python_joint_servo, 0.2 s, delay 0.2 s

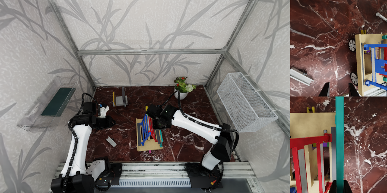R joints 55 97 88 -71 11 49, 225 -39 169, 26 2 -96, 8 -100 0, 8. L joints 8 61 61 -69 28 -2, 227 259 206, 38 -41 -83, 0 -89 45, 24. Camera -119 46 888, 64 1 -77, 0 -100 -1
right.servo_j([0.956, 1.700, 1.528, -1.232, 0.199, 0.861])
right.gripper.move(0.008)
left.servo_j([0.147, 1.070, 1.060, -1.198, 0.489, -0.043])
left.gripper.move(0.024)

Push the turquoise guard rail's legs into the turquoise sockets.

right.servo_j([0.960, 1.697, 1.503, -1.216, 0.192, 0.873])
right.gripper.move(0.000)
left.servo_j([0.147, 1.070, 1.060, -1.198, 0.493, -0.046])
left.gripper.move(0.025)
